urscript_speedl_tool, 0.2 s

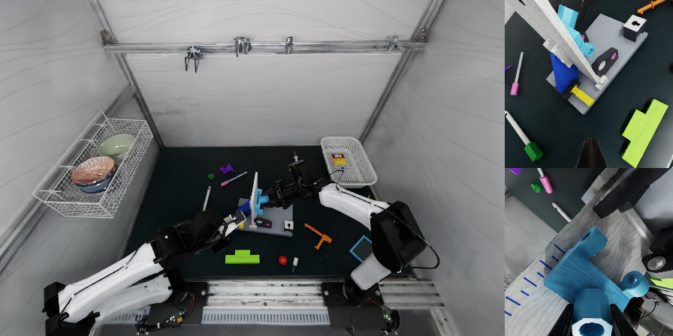R 44 700 432, -82 56 11, 31 59 -74, 28. L -84 678 299, 45 71 54, 52 28 -81, 0. Camera 862, -1 76 65, 100 1 0

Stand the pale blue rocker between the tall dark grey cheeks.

speedl(in_tool([-0.003, -0.001, -0.001, 0.02, 0.00, 0.01]), a=5) # right
rq_move(255) # right
speedl(in_tool([0.000, 0.000, 0.000, 0.00, 0.00, 0.00]), a=5) # left
rq_move(254) # left
